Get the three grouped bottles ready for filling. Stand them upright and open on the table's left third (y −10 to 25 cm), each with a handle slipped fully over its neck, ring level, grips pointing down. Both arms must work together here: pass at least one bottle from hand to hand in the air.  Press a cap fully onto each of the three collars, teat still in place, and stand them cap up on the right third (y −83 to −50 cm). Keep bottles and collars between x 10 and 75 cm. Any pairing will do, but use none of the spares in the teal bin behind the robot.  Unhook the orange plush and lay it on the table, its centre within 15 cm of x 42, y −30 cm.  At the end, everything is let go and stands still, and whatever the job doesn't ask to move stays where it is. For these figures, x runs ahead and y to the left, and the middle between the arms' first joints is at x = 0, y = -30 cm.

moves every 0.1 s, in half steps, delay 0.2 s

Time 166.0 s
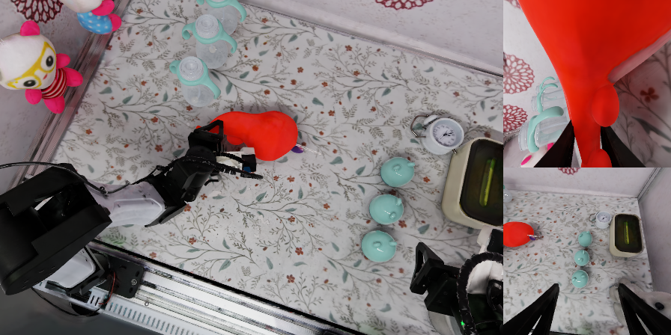C576 R581634247516571568597500478082 L485679318533545583497588453034

L503494503
L501494504
L501496504
L501496502
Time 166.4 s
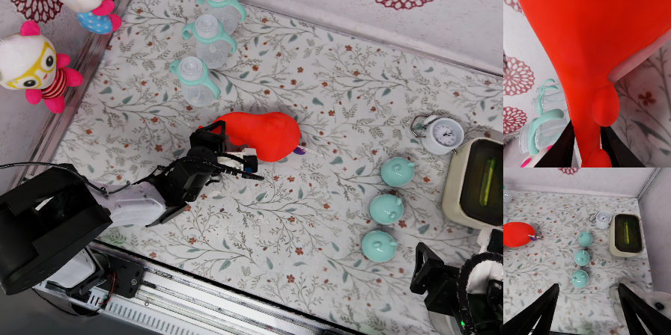C576 R581634247516571568597500478082 L486678318534545583497588454034

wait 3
L498500501499500498525
L500500500499500498525
L498500501499500498522
hold
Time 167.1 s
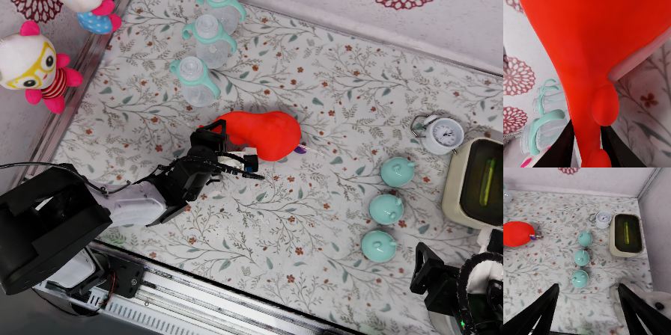C576 R581634247516571568597500478082 L487678319535544583498589454046

L496504499
L497506497
L497504497
L491496480
L483488464
L467472435
L456460418
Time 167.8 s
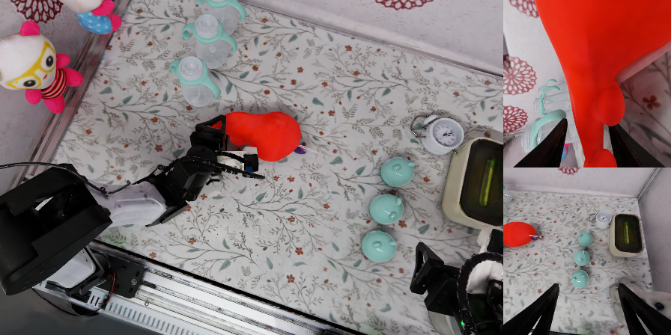C576 R581634247516571568597500478082 L487677318535543583499589454057

L440454413501498502500
L428460415499498504500
L424464427499498504500
L427464437501498502500
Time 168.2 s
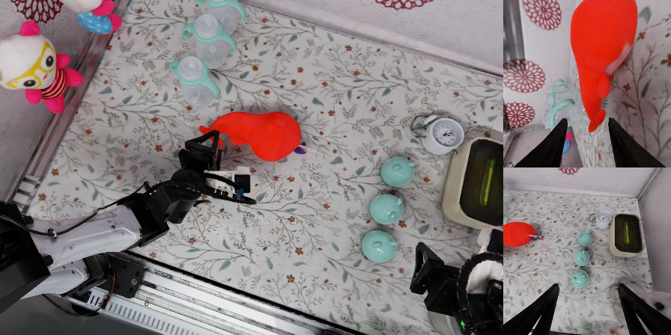C576 R581634247516571568597500478082 L483668305541540582501590456057

L452460466498496505500
L475462488496494512500
L500476513490490520500
L517476526489490523500
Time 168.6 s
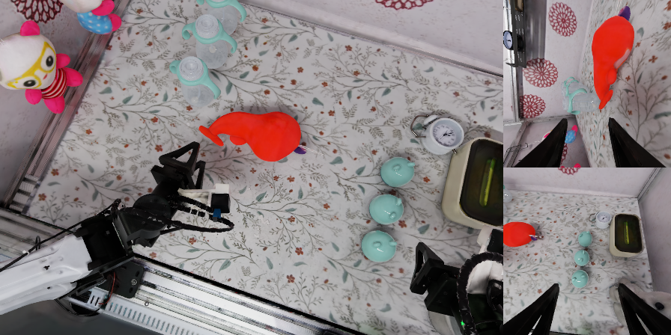C576 R581634247516571568597500478082 L476656296544534583507591459057

L517486526491490522500
L507498521492490520500
L495508510493492517500
L489510506496494512500
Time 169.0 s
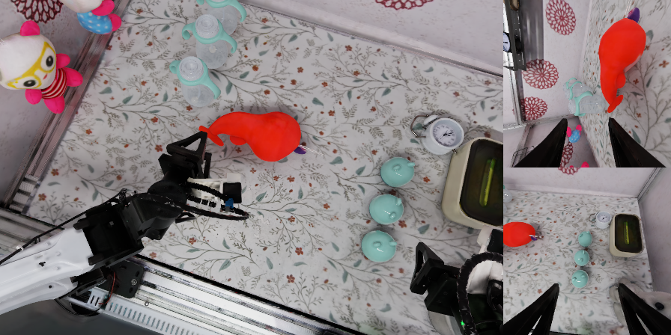C576 R581634247516571568597500478082 L481650300540540583502590456057

L488506502499496509500
L489502504500496506500
L489502504499496504500
L491500503499496504500
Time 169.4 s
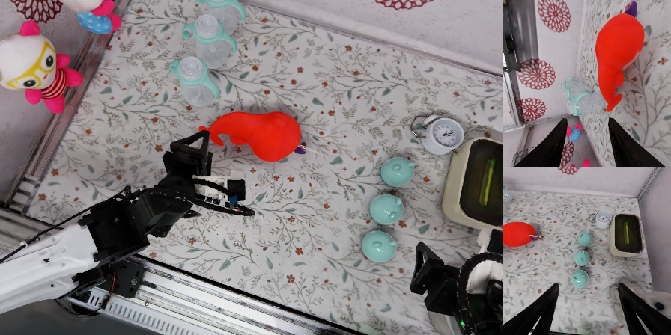C576 R581634247516571568597500478082 L481651300538543582499589454057

L491500503
L493496505
L497494503
L499494503
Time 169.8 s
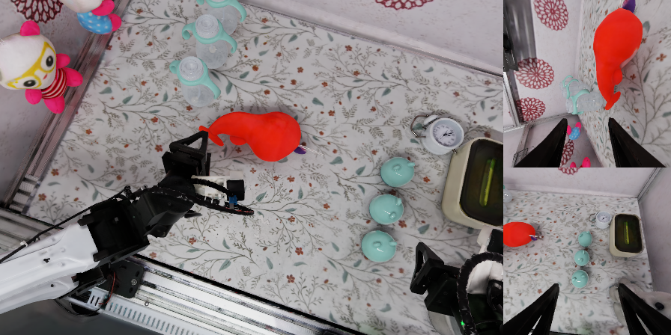C576 R581634247516571568597500478082 L480652300536544582498588453057

L500494500
hold
hold
hold
hold
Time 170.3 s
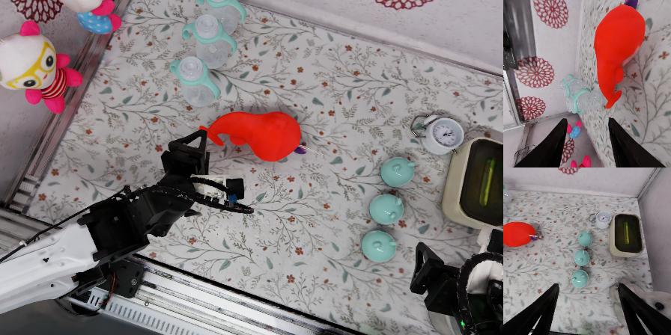C576 R581634247516571568597500478082 L480652301535544582498588453057

hold
hold
hold
hold
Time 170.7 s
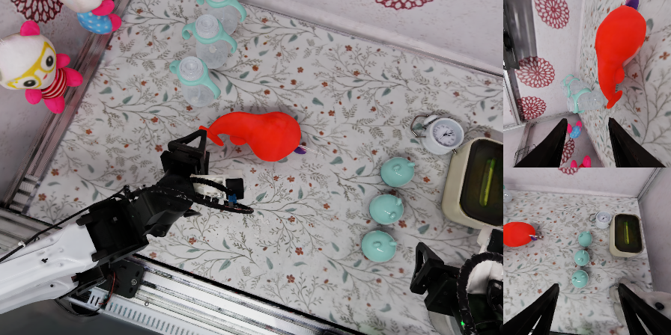C576 R581634247516571568597500478082 L480651301535544583498589454057

hold
hold
hold
hold
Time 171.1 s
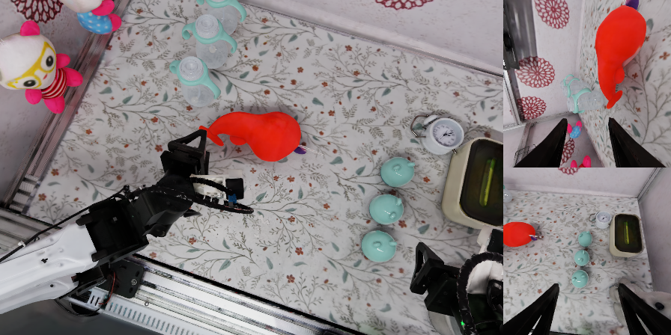C576 R581634247516571568597500478082 L480651301535544583498589454057

hold
hold
hold
hold
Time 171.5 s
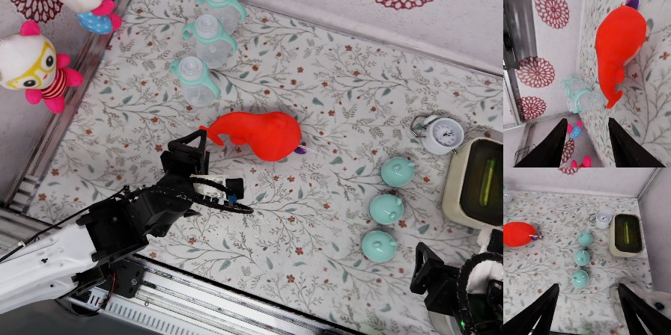C576 R581634247516571568597500478082 L480651301535544583498589454057

hold
hold
hold
hold
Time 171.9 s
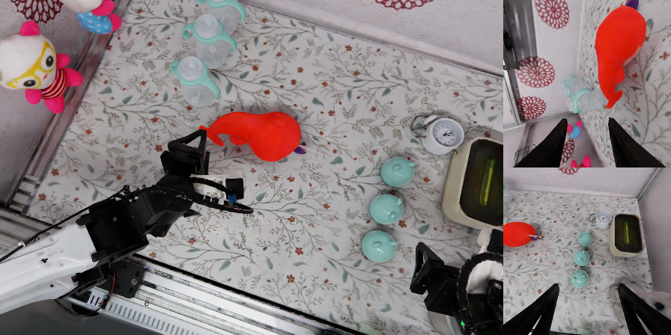C576 R581634247516571568597500478082 L480651301535544583498589454057

done
